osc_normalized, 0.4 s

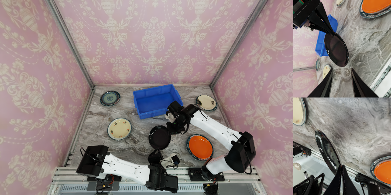R 200 -89 145, -8 31 -95, 24 -92 -32, 4. L 86 -16 143, 82 -21 -54, -57 -39 -72, 42. Camera -115 51 893, 63 0 -78, 0 -100 0

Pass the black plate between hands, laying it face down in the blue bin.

[-0.001, -0.003, 0.002, 0.002, 0.001, 0.004, 1.00, 0.000, 0.002, 0.003, 0.000, 0.000, 0.000, 0.10]
